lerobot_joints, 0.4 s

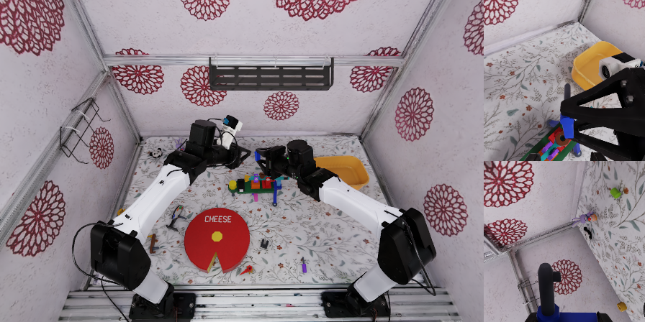R joints 31 94 71 1 -12 101, 414 -8 255, 67 65 -36, -43 -6 -90, 35. L joints -24 91 85 -25 26 -3, 392 50 303, 52 -72 -46, -69 -67 27, 32. Camera -129 61 885, 64 -1 -77, -1 -100 0
{"right_j1.pos": 30.5, "right_j2.pos": 93.9, "right_j3.pos": 71.3, "right_j4.pos": 0.7, "right_j5.pos": -12.2, "right_j6.pos": 101.1, "right_grip.pos": 41, "left_j1.pos": -23.8, "left_j2.pos": 90.6, "left_j3.pos": 84.7, "left_j4.pos": -25.4, "left_j5.pos": 26.4, "left_j6.pos": -3.2, "left_grip.pos": 37}

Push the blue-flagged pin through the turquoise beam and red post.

{"right_j1.pos": 30.4, "right_j2.pos": 94.0, "right_j3.pos": 73.0, "right_j4.pos": 4.5, "right_j5.pos": -12.7, "right_j6.pos": 101.3, "right_grip.pos": 28, "left_j1.pos": -23.8, "left_j2.pos": 90.6, "left_j3.pos": 84.7, "left_j4.pos": -25.4, "left_j5.pos": 26.4, "left_j6.pos": -3.2, "left_grip.pos": 38}
